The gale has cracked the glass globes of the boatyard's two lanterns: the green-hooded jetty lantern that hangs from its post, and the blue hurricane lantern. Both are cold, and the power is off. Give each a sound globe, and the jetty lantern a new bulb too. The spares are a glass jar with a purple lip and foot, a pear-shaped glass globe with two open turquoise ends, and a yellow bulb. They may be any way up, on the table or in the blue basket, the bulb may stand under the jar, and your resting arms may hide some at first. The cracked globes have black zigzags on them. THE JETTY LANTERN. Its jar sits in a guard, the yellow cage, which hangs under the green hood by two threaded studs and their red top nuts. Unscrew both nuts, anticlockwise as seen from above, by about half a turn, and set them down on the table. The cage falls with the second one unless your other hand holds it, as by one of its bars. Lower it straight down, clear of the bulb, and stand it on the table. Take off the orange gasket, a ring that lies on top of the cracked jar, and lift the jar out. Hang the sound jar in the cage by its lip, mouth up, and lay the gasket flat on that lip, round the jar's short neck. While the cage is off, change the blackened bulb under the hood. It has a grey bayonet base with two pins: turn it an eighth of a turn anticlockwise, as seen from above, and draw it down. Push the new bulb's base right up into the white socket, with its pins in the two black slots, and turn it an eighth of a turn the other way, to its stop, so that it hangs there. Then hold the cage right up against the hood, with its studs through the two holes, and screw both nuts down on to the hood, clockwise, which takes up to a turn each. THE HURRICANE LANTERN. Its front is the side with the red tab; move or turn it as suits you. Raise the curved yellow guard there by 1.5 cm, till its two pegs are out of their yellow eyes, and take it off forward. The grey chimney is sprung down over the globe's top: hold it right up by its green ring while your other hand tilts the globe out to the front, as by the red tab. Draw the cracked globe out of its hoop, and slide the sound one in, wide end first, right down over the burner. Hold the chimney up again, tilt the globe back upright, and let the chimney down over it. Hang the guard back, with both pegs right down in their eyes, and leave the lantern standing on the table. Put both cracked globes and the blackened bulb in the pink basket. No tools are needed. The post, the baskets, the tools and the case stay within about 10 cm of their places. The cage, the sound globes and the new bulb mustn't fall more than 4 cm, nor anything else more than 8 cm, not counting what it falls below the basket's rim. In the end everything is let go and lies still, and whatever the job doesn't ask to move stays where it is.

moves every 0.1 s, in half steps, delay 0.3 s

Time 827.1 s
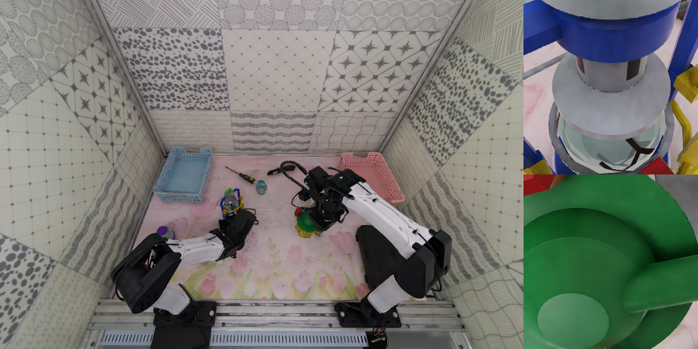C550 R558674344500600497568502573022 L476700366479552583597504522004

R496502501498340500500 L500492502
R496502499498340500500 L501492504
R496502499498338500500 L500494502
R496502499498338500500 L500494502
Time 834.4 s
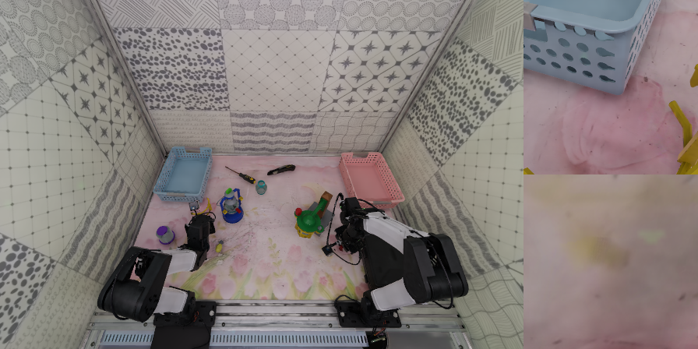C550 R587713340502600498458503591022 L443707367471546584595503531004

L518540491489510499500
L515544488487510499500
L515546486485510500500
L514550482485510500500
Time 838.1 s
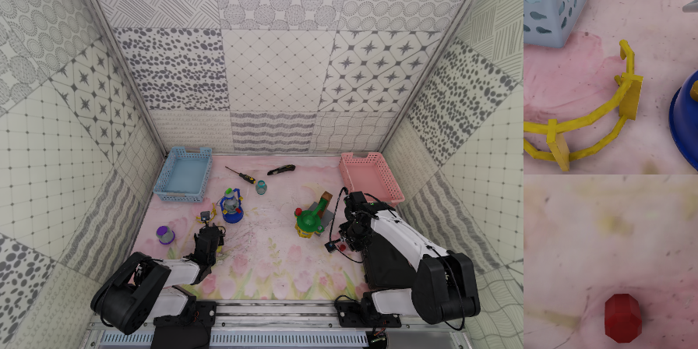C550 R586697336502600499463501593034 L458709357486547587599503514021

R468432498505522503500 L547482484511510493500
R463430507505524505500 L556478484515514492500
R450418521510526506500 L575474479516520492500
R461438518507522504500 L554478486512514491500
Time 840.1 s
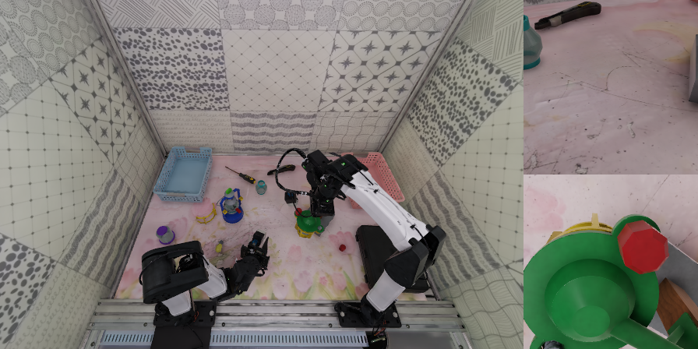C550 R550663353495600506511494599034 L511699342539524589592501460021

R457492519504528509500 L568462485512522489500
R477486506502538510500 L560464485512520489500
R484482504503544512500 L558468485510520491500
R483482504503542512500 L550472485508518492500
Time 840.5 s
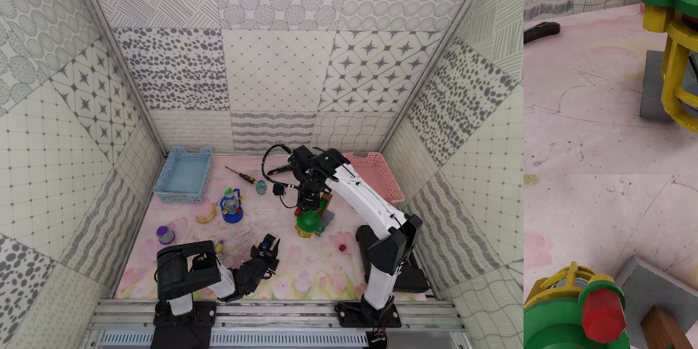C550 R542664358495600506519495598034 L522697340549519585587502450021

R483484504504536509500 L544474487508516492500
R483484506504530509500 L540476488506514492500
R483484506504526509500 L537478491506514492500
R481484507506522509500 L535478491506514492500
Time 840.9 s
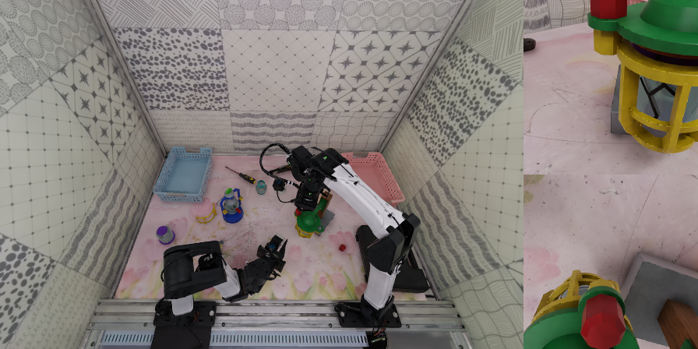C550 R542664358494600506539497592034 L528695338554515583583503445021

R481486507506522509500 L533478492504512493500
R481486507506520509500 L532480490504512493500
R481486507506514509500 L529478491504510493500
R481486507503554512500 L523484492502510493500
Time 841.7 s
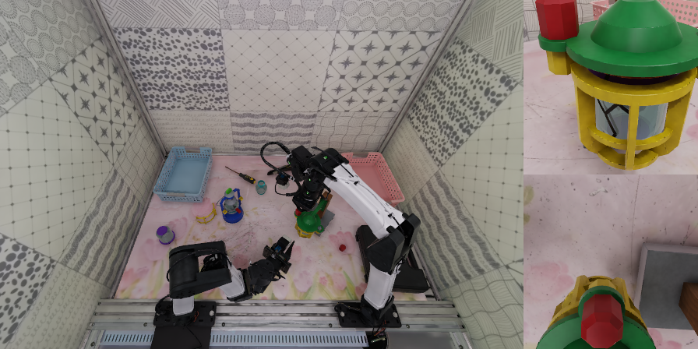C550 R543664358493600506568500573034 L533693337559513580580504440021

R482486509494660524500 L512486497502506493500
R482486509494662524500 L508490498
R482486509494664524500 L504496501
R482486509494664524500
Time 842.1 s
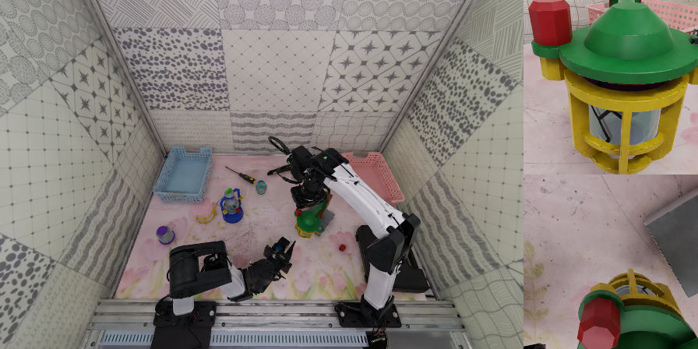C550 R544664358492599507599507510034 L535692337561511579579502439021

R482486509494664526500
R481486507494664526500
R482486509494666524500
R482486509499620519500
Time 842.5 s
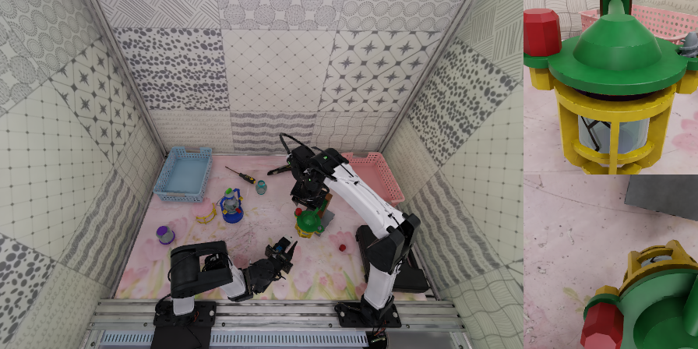C550 R544664357492599509576512436034 L536691336562510578578502437021

R482486509502574514500
R484486508505536511500
R484486508506518509500
R484486508508508508500
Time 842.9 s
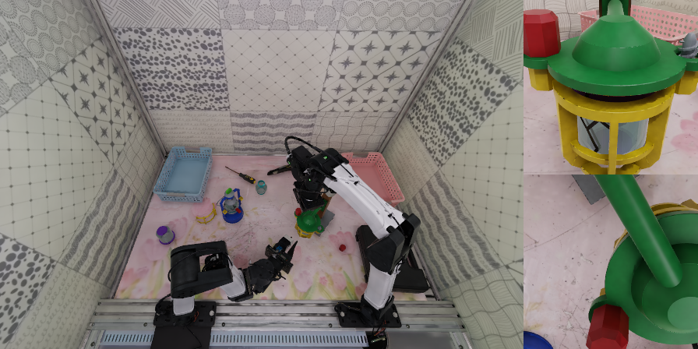C550 R544664356493599510521512403034 L536691336562510577578502437021

R484486508508504506500
R483486506508500506500
R487486505505498505500
R493492504
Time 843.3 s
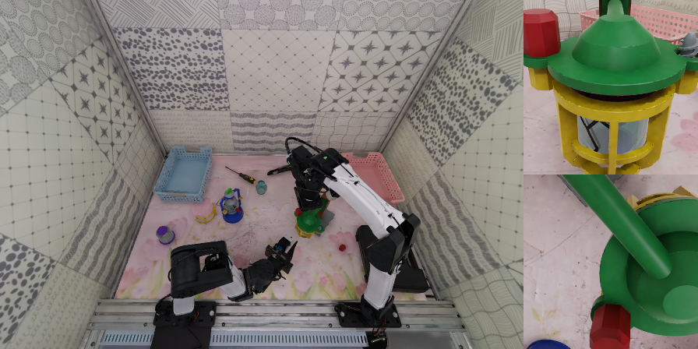C550 R543664356492599511513512402034 L536691336562510577578502437021

R499496502
hold
hold
hold
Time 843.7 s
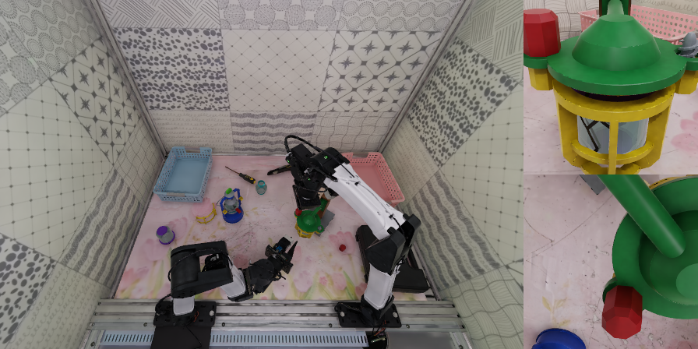C550 R542662357490599514513515402034 L536691336562510577578502437021

R502520500495500495500 L514506515499500502500
R504536501492500492500 L525512527499502504500
R504544501489500490500 L528514528499504504500
R506552500487502489500 L526518522498504507500
R506552500487502489500 L523516517498506507500
R508546500487502489500 L522514515498504507500
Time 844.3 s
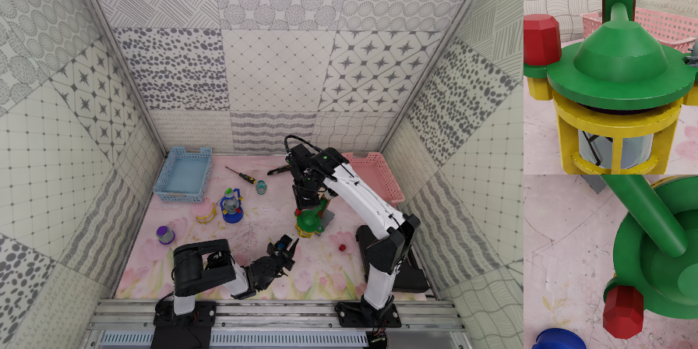C550 R541664357491599512513514402034 L538691340562509578579501438021

R508540500489502490500 L518514514498504507500
R510532499490502492500 L512514505498504507500
R510530498492502492500 L510510506499502504500
R510530498490502492500 L510506508
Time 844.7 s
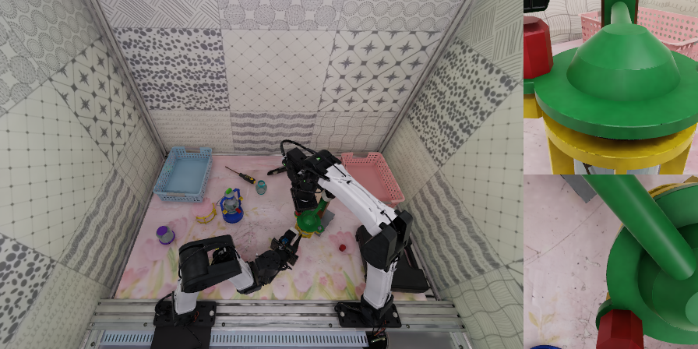C550 R541669357494599508513509401034 L541692344562510578578501438021

R509534496489502490500 L511502512
R511536495489502490500 L510500514500500500500
R511530495490502492500 L506502509
R511524495492502492500 L504506501
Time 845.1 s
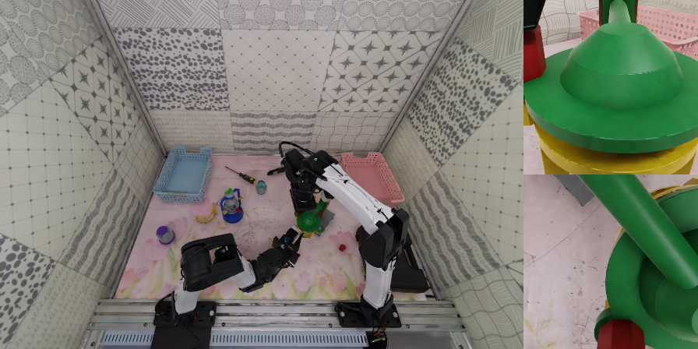C550 R541670357495600507514507401034 L542692345562510578578502438021

R510520498492502494500 L504504499
R510520498494502493500 L503504497
R512518497494502493500 L503504497
R509516496495502495466 L503504497
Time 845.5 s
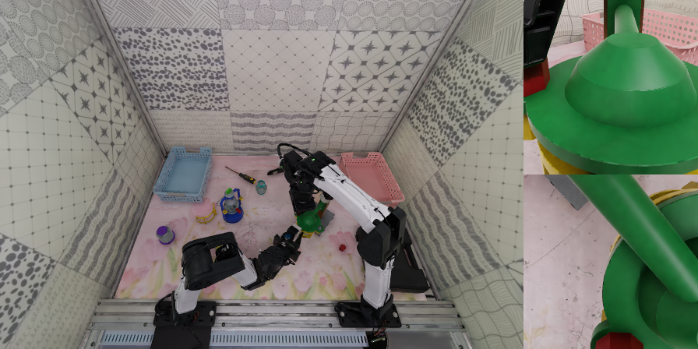C550 R541672357496600505514505401034 L543692347561510578579501438021

R509514496495502495466 L503504497
R509514502499500494479 L504504499
R507512502499500496480 L502502500
R507512502499500496480
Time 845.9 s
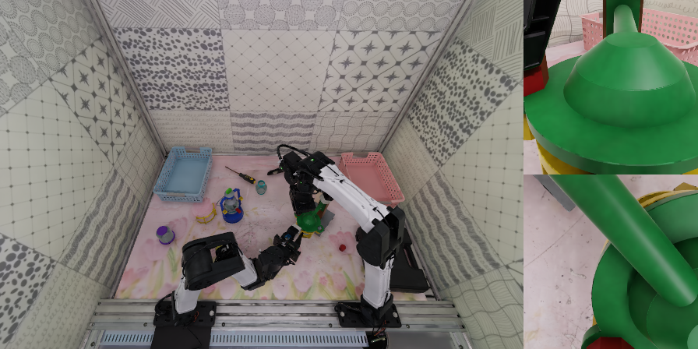C550 R541672356497600503514503401021 L543692346562510578578501438021

R507512502
R507512502
R507512502 L500500500500500500479
R507512502 L500500500500500500479
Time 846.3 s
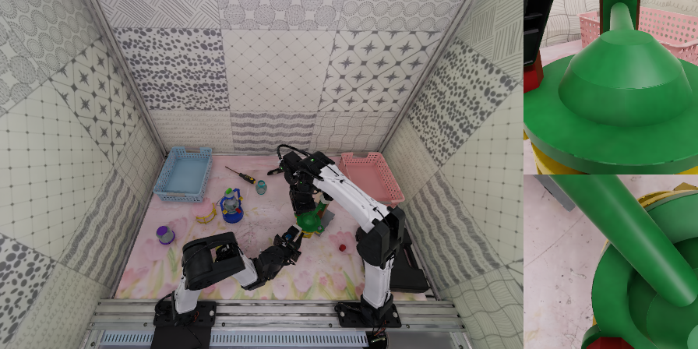C550 R541672356497600503514503401021 L543693346562510578578502437021

R507512502 L498498500500498500492
R507512502 L495498505
R507512502 L495498505
R507512502 L495498503
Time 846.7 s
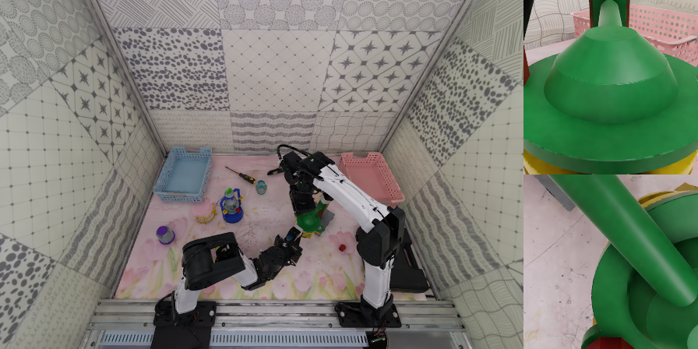C550 R541672356497600503514503401021 L544693346564511576577503436004

R507512502 L495500503
R507512502 L495498505
R507512502 L495498503
R507512502 L495498503
R507512502 L495498503
R507512502 L495500503
R507512502 L497500503
R507512502 L497498503
R507512502 L497500503
R507512502 L497500503
R507512502 L497500503
R507512502 L497500503
R507512502 L497500503
R507512502 L497500503
R507512502 L497500503
R507512502 L497500503
R507512502 L497500503
R504508501 L497500503
R502502501501500498490 L497500503
R502502501501456498490 L497500503
R502502501503412495490 L497500503
R504504501503376495490
R502502501505358495490
R503504503505348495490
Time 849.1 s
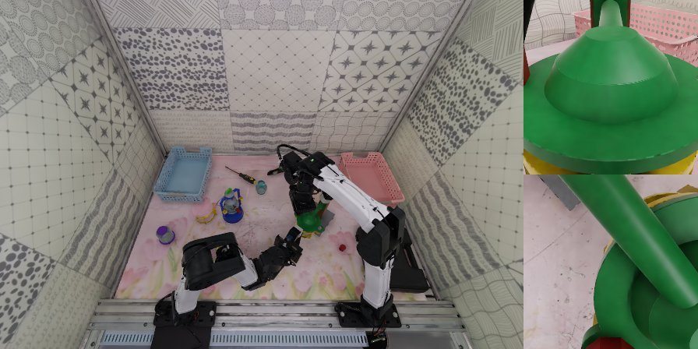C550 R541672356496600503527504404021 L544693346563511577577503436004

R503502503505342495490
R501502506505340495490 L497498503
R501504506505340495490 L497498503
R500502506505340497490 L497498503
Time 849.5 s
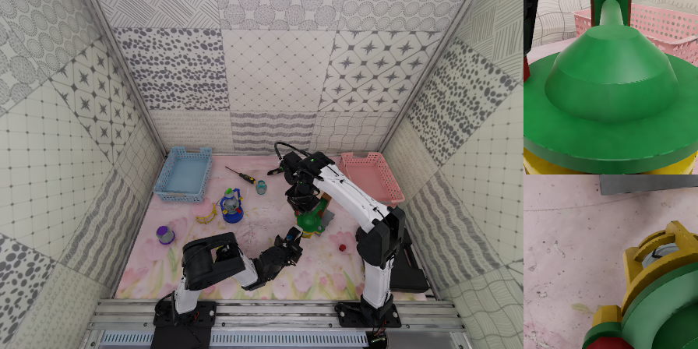C550 R542672357496600500581504442021 L544693345563511577577502436004

R500502506505338497490 L497498503
R498502507505338497490 L497498503
R498504507505338497490 L497498503
R496504507504338499490 L497498503
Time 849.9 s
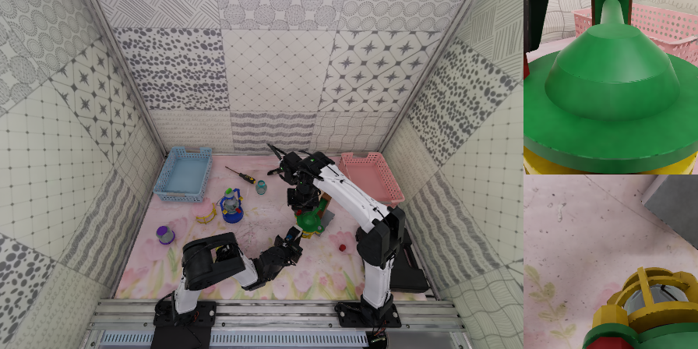C550 R541672358497600498599503513021 L544693345563511577577500436004

R493502506504338499490 L497498503
R493504506504338499490 L497498503505500503497
R491504504502338500490 L497496503505498505496
R490504502502338500490 L497496503505498505496
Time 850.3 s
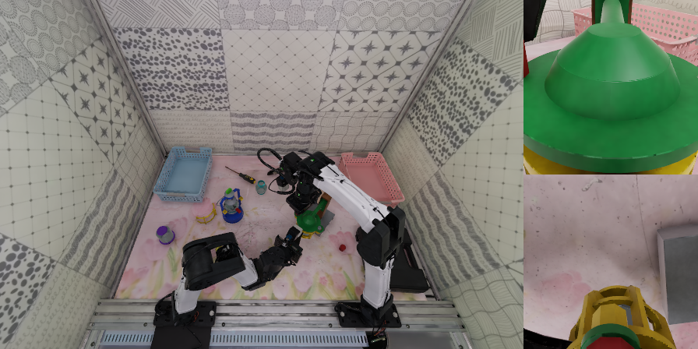C550 R541672358500600498563502577021 L544693345563511577577500436004

R490504502502340500490 L495496503505498505496
R492484502507382502490 L495496503505498505496
R492462502512426507490 L497496503507498504496
R492464500511460510490 L497494503507498504496
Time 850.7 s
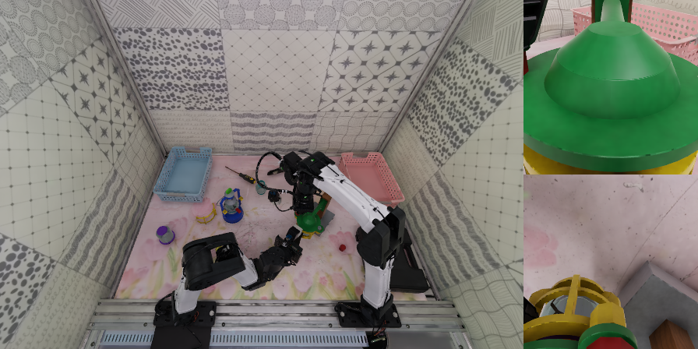C550 R540672358502600499493501600021 L544693345563512576577499436004

R492464500509478510490 L497494503505500503496
R492466500509488510490 L499494502
R492464500509492510490 L499492502
R492466500509494510490 L499492502
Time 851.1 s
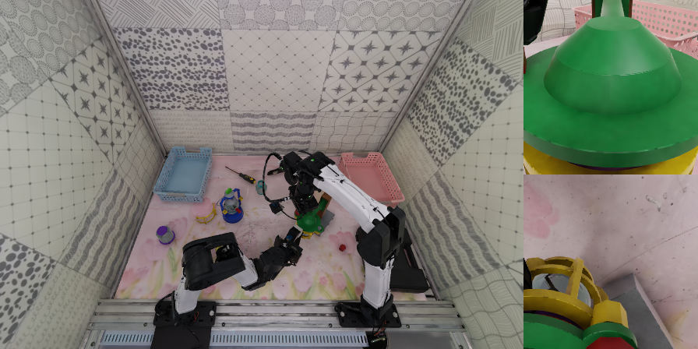C550 R540672358503600500465501594021 L544694345563512577577502436004

R492466500509496510490 L500492502
R492466500509496510490 L500492502
R492470500509498510490 L500492502
R494476501506500509490 L500494500
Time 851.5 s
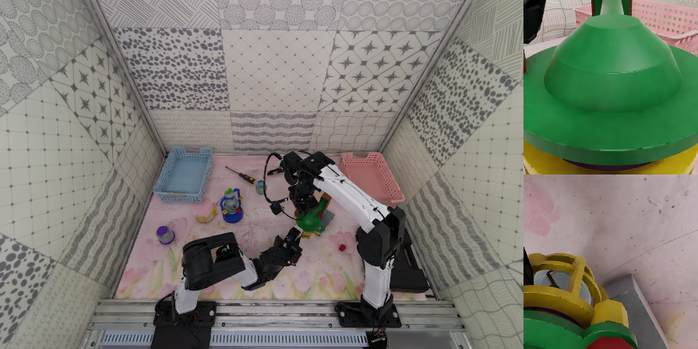C550 R540672358503600500462501593021 L544694346563512577577504436004

R495490497 L500494500
R497502497 L500494500
R497508497 L500494500
R499508496 L500494500
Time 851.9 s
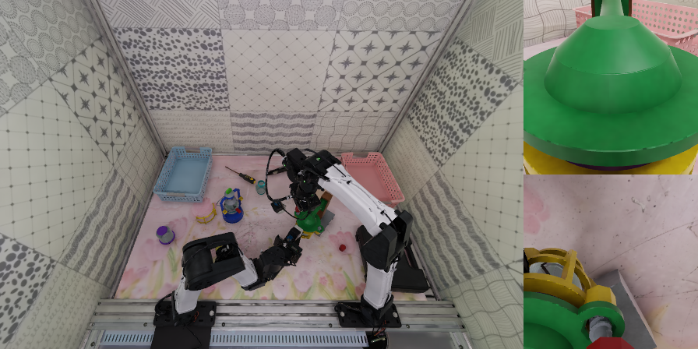C550 R540667359498600506462494592021 L544694346563512577577504436004

R500508498 L500494500
R501508498 L500494500
R501508498 L500494500
R501508498 L500494500
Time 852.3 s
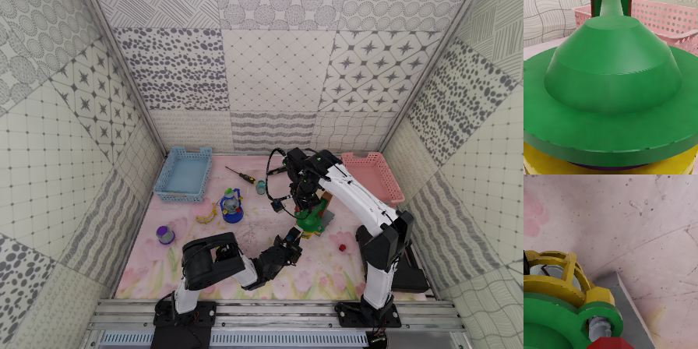C550 R539667358497600505462494592021 L544694346563512577577504436004

R502508500 L500494500
R502508500 L500494500
R502506500 L500494500
R517488494503516503490 L500506500502500493497
R532468490508530508490 L500518502503500489496
R545450480512542515490 L500536502501500489496
R551426481519548520490 L500554502502498491496
R554430478518552520490 L498576500499498502496
R554448478515552519490 L496600499495498512496
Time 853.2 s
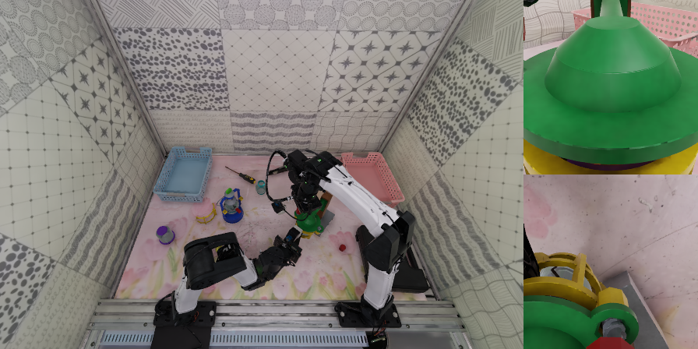C550 R543667356498600505471495595021 L544694346564508576577502436004

R560476483508554515490 L493598498490498517496
R563488488505554513490 L493596496487498520496
R565496498502554510490 L488594468485496520496
R568502501502554510490 L481590443485492522496
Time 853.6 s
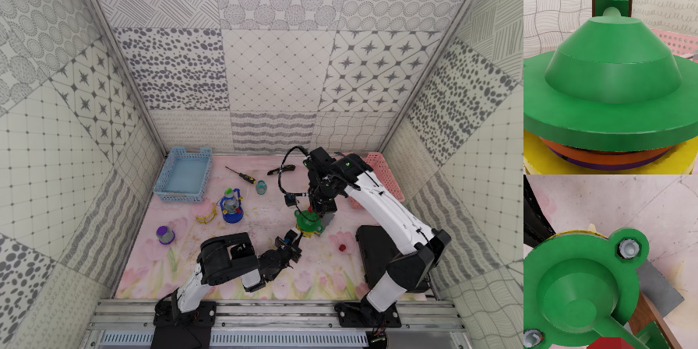C550 R552658352492599513496486599021 L545695347564499577577499436004

R566510506500550508490 L485592417486498526496
R562514507500548506490 L492590397489506530496
R548508509501538504490 L505582398490512527496
R500500500500500500490 L500500500500500500496
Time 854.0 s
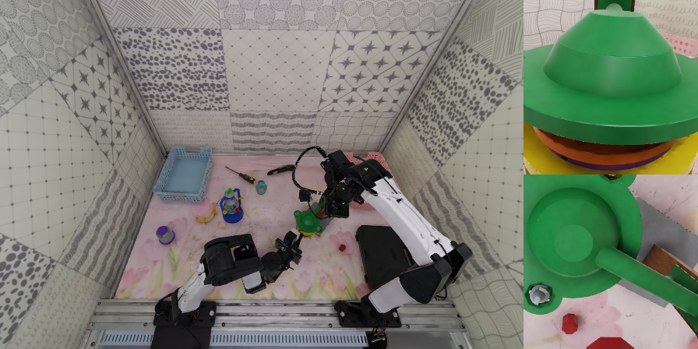C550 R565661351494599513524489597021 L544697344561501579579497439004

R500500500500500500490 L500500500500500500496
L504500499
R503498503 L507500488
L508500483
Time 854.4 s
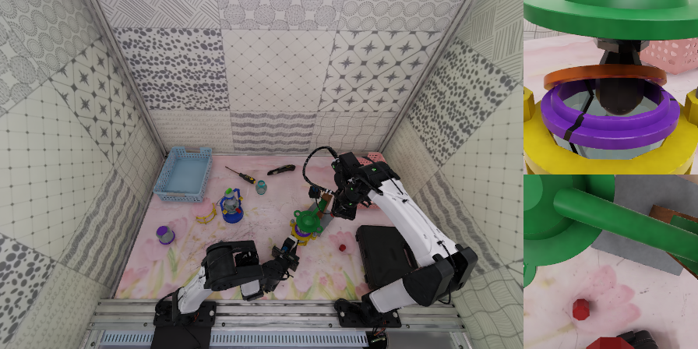C550 R569663351495599511534491593021 L541701343557507582582498443004

L508498483502506500496
L510498483502506500496
L512498489502510501496
L512498499503518505496
L512500505504522509496
L513500501504520507496
L517500494503516505496
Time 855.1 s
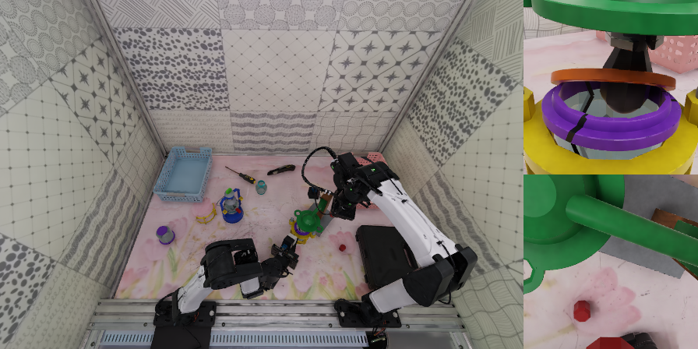C550 R569663351495599511534491593021 L540702343557508582582499443004

L516500490503512505496
L516500490503512505496
L518500489503512505496
L518500489503512503496
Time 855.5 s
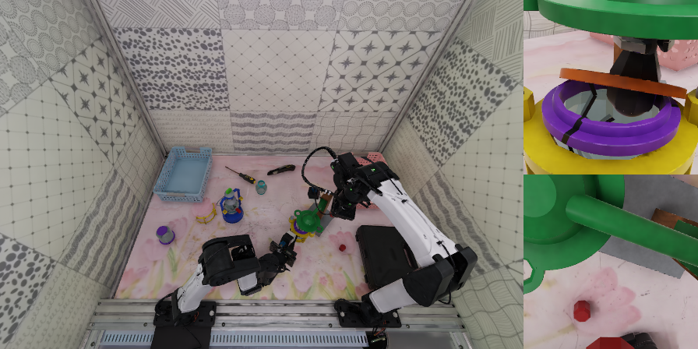C550 R569663351495599511534491593021 L540701345560508579580500439004

L516500490503510503496
L515500488503510503496
L515500488500510502496
L515500488500508502496
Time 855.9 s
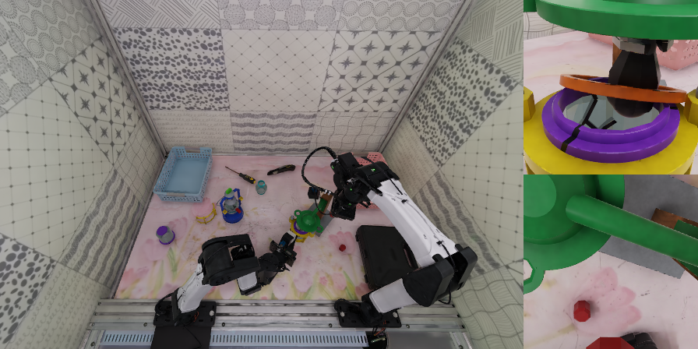C550 R569663351495599511534491593021 L540701345561508579579501439004

L514500490500508500496
L512500491500506500496
L511500493
L507500496
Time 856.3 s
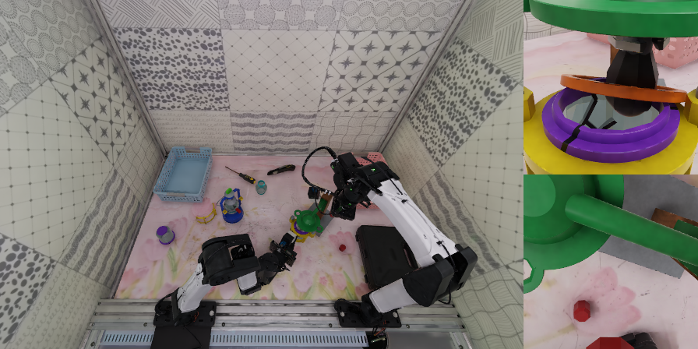C550 R569663351495599511535491593021 L540702345562508578578502438004

L506500499
L504500499
hold
hold
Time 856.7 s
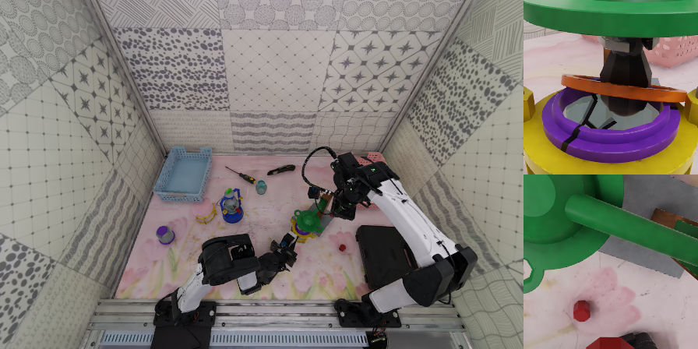C550 R569663351495599511535491593021 L541701345563508577577502436004

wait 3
L503506497
L507508494499500502496
L511508493
L511510495
L508512500
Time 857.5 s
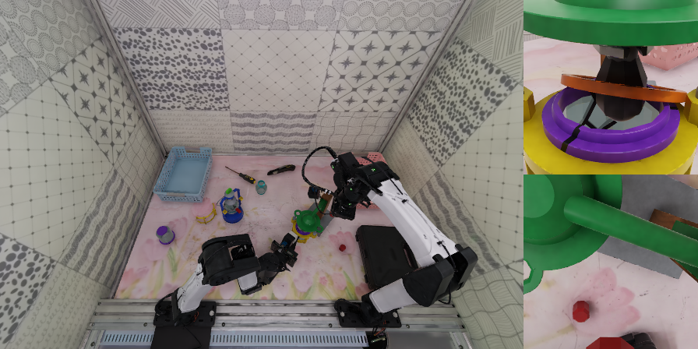C550 R569663351495599512535491593021 L542701344564508577577502436004

L504512507
L503514512
L502516514497498505496
L502518514497498505496
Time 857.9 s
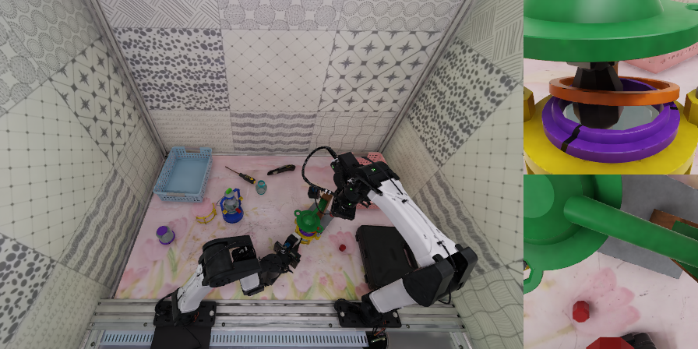C550 R569663351495599512535491593021 L545700343565507576576501435004

L502520514498498507496
L503516514499496504496
L502514516
L500516515
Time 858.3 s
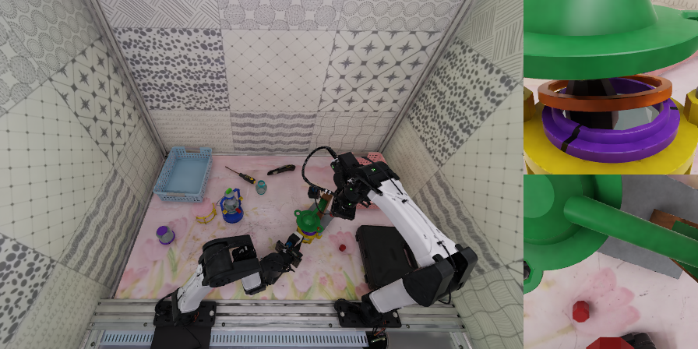C550 R569663351495599512535491593021 L546700344565507576576502435004

L495520512499496504496
L492522510499496504496
L492522510499496504496
L492520510
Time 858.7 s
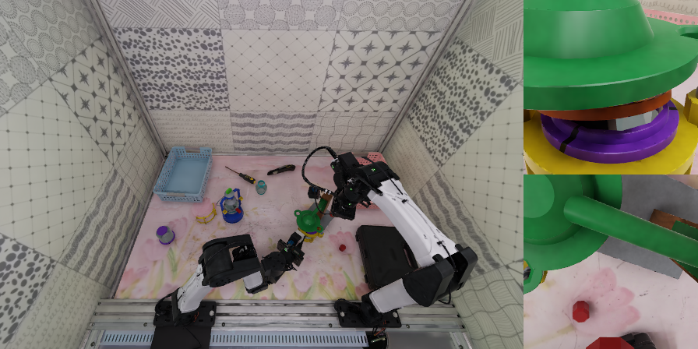C550 R569663351495599512535491593021 L547699344565506576576501435004

L492518510
L494514508
L495506505
hold
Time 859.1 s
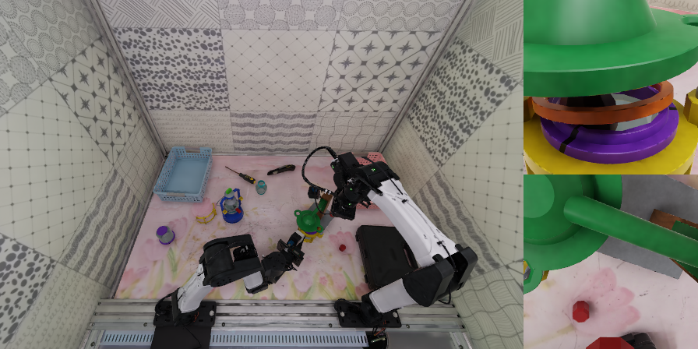C550 R569663351495599512535491593021 L547701345565508576576502435004

L499496502
L500496502
hold
hold
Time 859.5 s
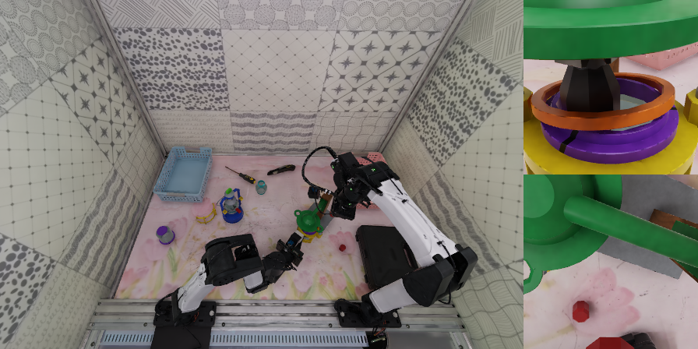C550 R569663351495599512535491593021 L546702345564509576576503436004

hold
hold
hold
hold
hold
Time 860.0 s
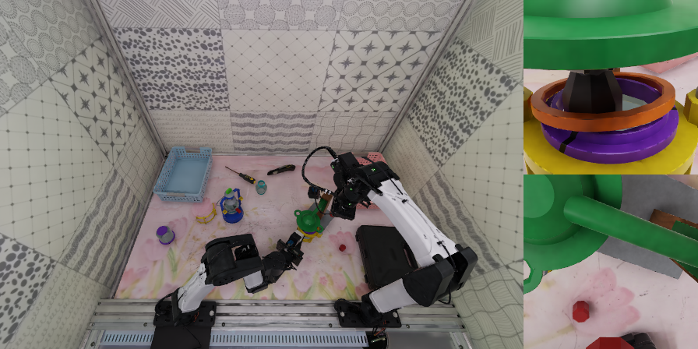C550 R569663351495599512535491593021 L547701346564508577577502436004

L496500499500502500496
L491498498500502498496
L485502498
L479508497
L480516495498500500496
L486518495
L492512494
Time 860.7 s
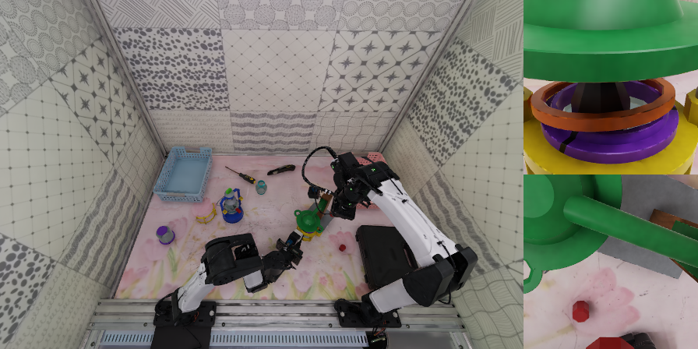C550 R569663351495599512535491593021 L545701346563507577577502437004

L494506493499502496496
L494500493499502494496
L494498493499502494496
L494504493499502494496
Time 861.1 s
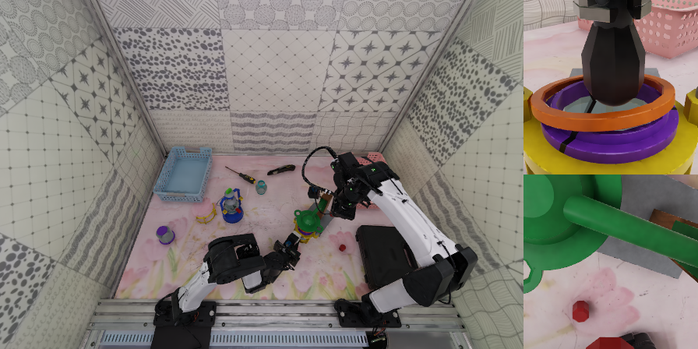C550 R569663351495599512535491593021 L544706346563511577577504437004

L494502493499502494496
L494498493500502494496
L496490493500502492496
L496488493500504492496
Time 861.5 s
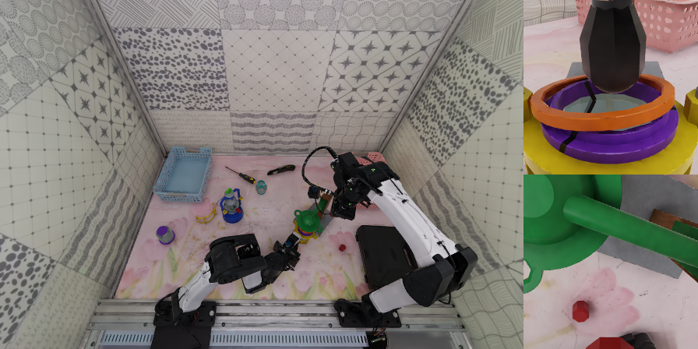C550 R569663351495599512535491593021 L544708346562513577577505437004

L496488493500504492496
L496488493500502492496
L497488495500502492496
L497488497500502492496
L500488498502502493496
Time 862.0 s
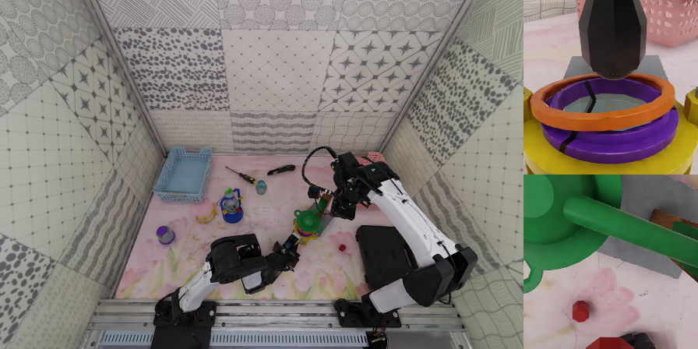C550 R569663351495599512535491593021 L543708346563513577577505437004

L501486498502502493496
L502486500502500493496
L502486500502500493496
L502486500502500493496
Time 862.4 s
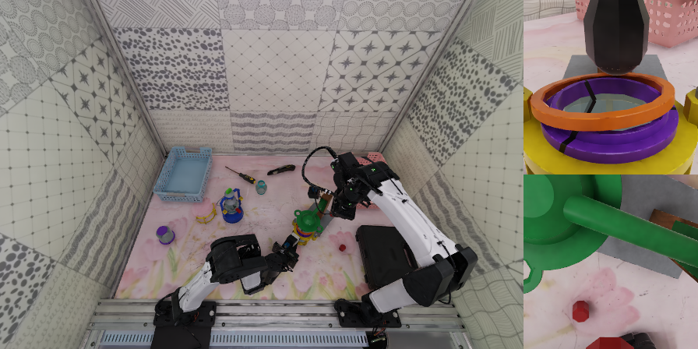C550 R569663351495599512535491593021 L543708345563513577577504436004

R508504500498508500490 L500486500502500493496
R527520501494526501490 L500486500502500493496
R554540501488552501490 L500486500502500493496
R578564497482580501490 L502486500503500495496
R591578485478598502490 L502486501503500495496
R594580478478608502490 L500486502503500495496
R586574472480606503490 L500486502503500495496
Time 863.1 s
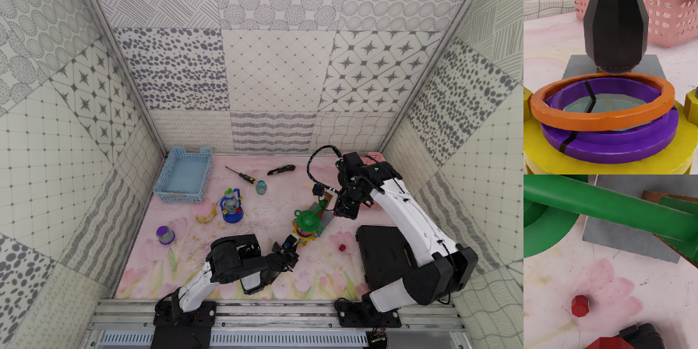C550 R577667353497600508553495585021 L543708345563512576577503436004

R569562472486594502490 L502486500503500495496
R544542477490568501490 L502486500503500495496
R517522485496540501490 L500486502503500495496
R502508491500520500490 L500486502502500493496
